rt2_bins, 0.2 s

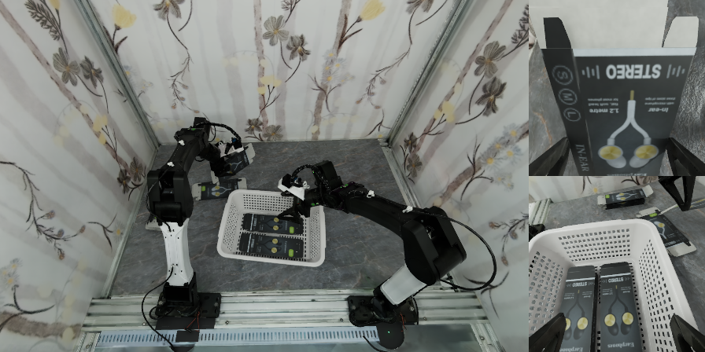R 287 3 153, 6 84 -54, 98 -15 -12, 94. L 490 210 127, 24 -52 -82, -95 -30 -8, 89. Camera -155 44 883, 61 3 -79, 2 -100 -2

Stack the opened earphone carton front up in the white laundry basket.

0 142 129 130 142 128 126 0 129 117 139 109 120 131 21
